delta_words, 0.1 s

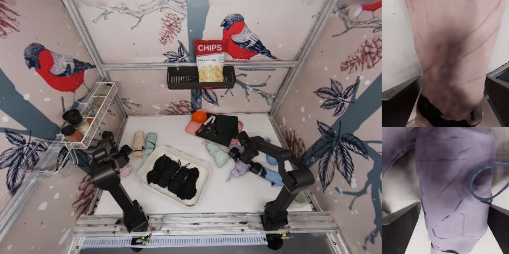R 295 852 423, 0 100 0, 72 0 -69, 75. L -451 848 445, -21 97 7, -63 -8 -77, 75. Camera 875, -1 76 65, 100 1 0

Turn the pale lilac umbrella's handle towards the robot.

R right 0 close 39 L right 0 close 40
